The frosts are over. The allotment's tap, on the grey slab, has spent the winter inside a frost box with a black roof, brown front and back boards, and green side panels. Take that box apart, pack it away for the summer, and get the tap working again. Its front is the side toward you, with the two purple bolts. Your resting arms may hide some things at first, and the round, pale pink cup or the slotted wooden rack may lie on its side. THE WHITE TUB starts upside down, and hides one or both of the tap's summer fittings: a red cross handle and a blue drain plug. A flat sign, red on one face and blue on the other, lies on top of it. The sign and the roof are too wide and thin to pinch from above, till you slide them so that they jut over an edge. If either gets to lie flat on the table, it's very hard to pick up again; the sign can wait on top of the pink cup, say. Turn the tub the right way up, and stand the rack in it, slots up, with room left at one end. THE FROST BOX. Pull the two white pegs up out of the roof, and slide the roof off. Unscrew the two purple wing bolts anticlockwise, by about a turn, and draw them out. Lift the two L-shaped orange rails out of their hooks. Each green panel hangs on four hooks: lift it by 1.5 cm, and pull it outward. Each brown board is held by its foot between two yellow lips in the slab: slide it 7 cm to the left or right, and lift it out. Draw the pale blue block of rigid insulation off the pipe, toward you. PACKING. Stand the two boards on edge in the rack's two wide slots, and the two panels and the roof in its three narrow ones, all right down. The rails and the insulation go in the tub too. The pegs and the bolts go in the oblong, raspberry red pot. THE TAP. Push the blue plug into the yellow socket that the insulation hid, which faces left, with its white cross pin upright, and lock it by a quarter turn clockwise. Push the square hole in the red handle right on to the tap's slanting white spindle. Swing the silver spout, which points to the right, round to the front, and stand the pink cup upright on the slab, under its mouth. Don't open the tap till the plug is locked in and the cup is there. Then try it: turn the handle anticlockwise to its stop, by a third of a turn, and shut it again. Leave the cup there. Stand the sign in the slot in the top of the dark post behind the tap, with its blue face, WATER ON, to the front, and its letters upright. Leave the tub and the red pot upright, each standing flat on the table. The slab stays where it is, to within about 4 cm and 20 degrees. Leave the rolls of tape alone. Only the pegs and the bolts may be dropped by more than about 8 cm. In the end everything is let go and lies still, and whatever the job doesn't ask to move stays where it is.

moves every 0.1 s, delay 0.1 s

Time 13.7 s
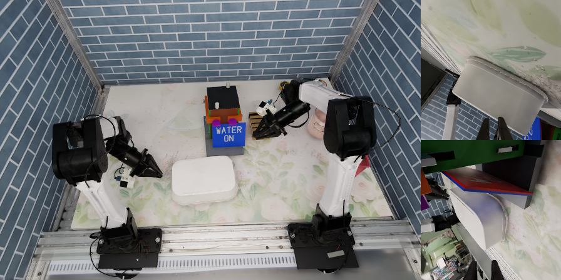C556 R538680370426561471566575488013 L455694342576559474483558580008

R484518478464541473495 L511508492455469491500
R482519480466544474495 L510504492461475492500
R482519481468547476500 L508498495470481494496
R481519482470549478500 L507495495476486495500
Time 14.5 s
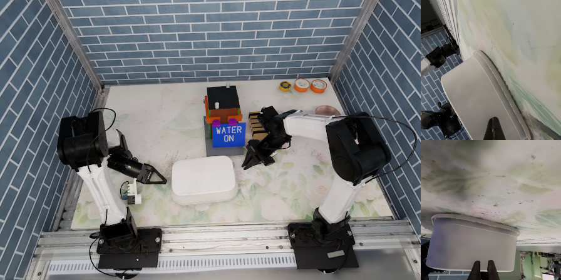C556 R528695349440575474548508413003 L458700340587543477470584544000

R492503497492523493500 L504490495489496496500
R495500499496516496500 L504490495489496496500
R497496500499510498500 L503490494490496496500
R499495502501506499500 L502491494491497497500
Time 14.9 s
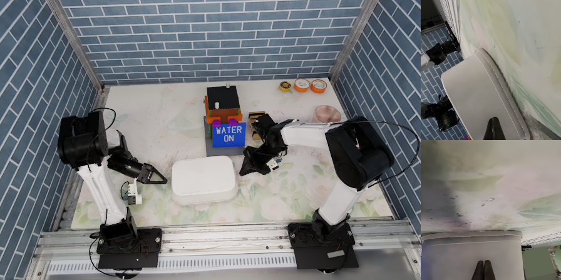C556 R526699346441577477527492404000 L458699340589541478470587540000

R499494502503504500500 L502493495493498498500
R499493501503502500500 L502495496495500499500
R500493500503501500500 L501497497
R500493500503501500500 L501499498
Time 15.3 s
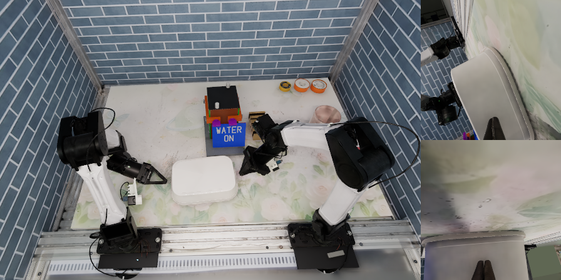C556 R525699346441578478525492403000 L459698339590538478471589534000

R500494500503501500500
R500498500
hold
hold
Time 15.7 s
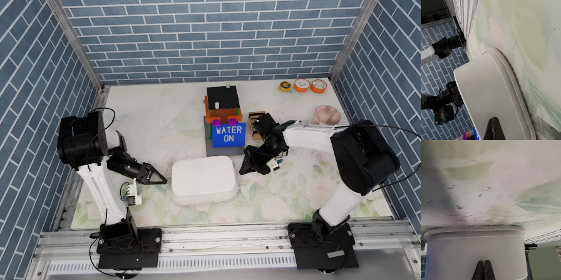C556 R525697346441578481524494403000 L459697339590537477471590533000

hold
hold
R496502501501500500500 L502503504501498499500
R492503502502500501500 L505504507501495498500
R489505501 L508506506500493497500
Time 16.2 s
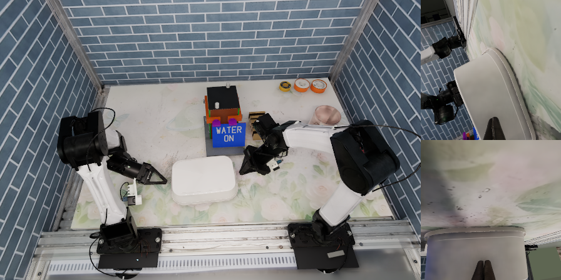C556 R525697346441578481524495403000 L459697339590537478471590532000

R488506500 L509507505500493497500
R489507499500499500500 L509506503500495497500
R491508499 L508506504500496498500
R495508500 L505504504501497499500
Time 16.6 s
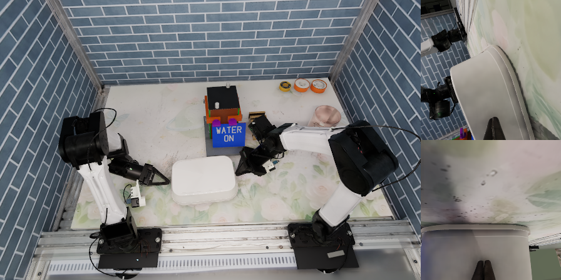C556 R521698345440578482525497403000 L461699339593533482472592528000

R497506501 L503503504502498499500
R498505501 L502503503503498499500
R499505501 L502502503
R499505501 L501502502
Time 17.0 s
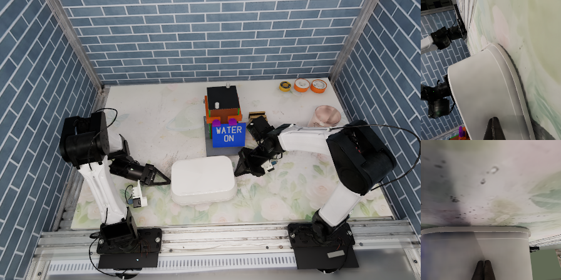C556 R521698345440578482525497403000 L462699339593533484472592527000

R499505501 L501502503
R499504500 L501501502
hold
hold
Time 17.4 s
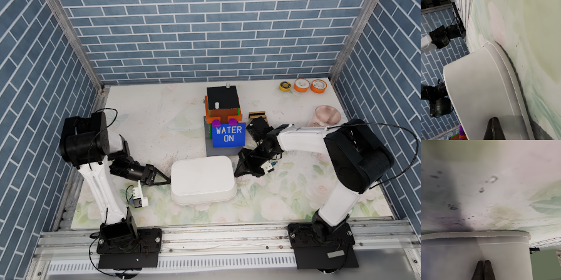C556 R521700345441579481525496403000 L462700340593533485472592529000

hold
R495495502501498504500 L501498500
R491490503502497507500 L503497501499500498500
R499491502495501507500 L510497503500504498500
R507492503488504508500 L518497505502508498500
R514492502482507506500 L523496507502511498500
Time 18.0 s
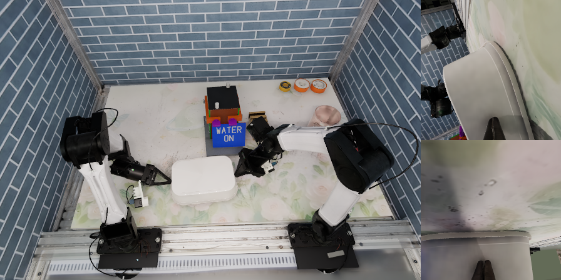C556 R522700346441578481523493403000 L463700340593533483473592530000

R515491499479508505500 L525496508502512498500
R514489496478508504500 L522496509500510498500
R514489493476508504500 L521495508499509498500
R512489493475508505500 L518494506497508498500
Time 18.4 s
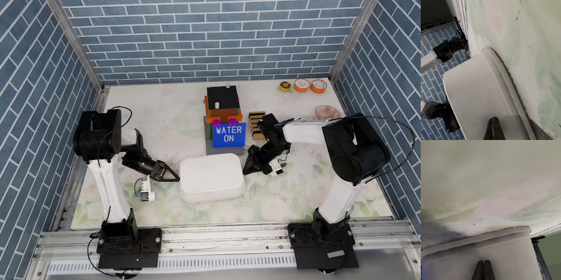C556 R530700349439574473509473404000 L471700343589534470479590538000

R511489492474508506500 L517494505497507498500
R508489491473509506500 L514494505497505498500
R506488490473509507500 L512494504498505499500
R504488490472509507500 L510495503498504499500
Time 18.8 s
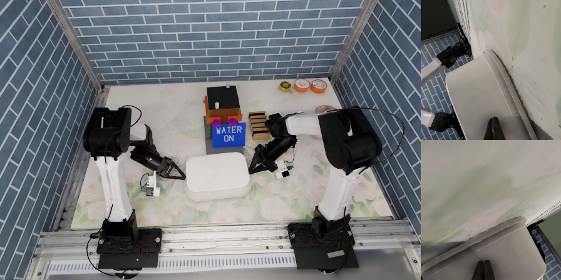C556 R534701349435568465501454411000 L475700344587533463482590539000

R503487490472510507500 L509495503498503499500
R502487491471510507500 L508496502498503499500
R502486491471510506500 L507496502498502499500
R501486492470510505500 L508496503498502499500
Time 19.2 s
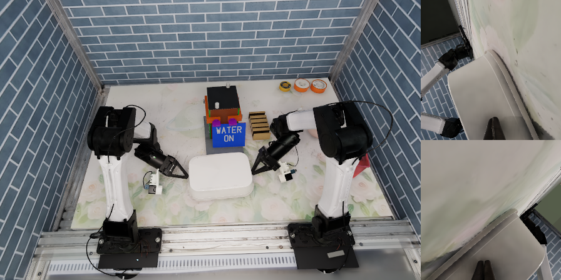C556 R537701349430555455494432427000 L478700345585533459484591539000

R501486492470510504500 L508496503498502499500
R501486493469510503500 L510497503498503500500
R502485493469510502500 L511497503498503500500
R500484494476508502500 L509497503
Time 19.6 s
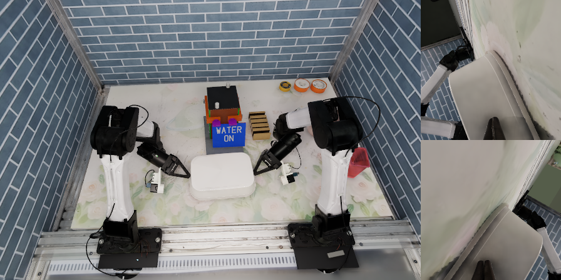C556 R539702349427544448488417446000 L480699345584533457485591539000

R497483494483506503500 L506497503
R495483495488505503500 L504497502
R495483497490505503500 L503497502
R495484497490505503500 L503497502
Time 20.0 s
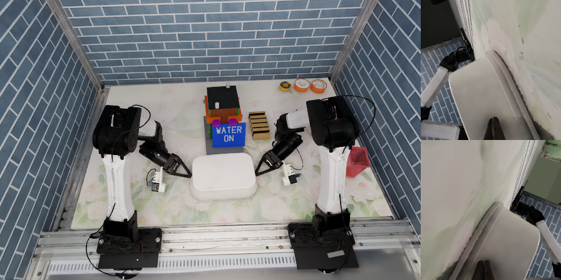C556 R540702348426541447487414451000 L480699345583533456485591539000

R495484497490505503500 L503497502
R495485497491504503500 L503497502
R495487498493504503500 L503498501
R495490500495504503500 L502498501
